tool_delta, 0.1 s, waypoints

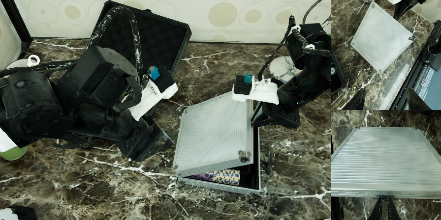R 209 532 377, -42 90 7, 16 0 99, 9. L -17 454 294, 62 73 28, 53 -13 -84, 64. Camera 719, 0 79 61, 100 0 0

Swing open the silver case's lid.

R519499487499492506496 L518511472490517524501
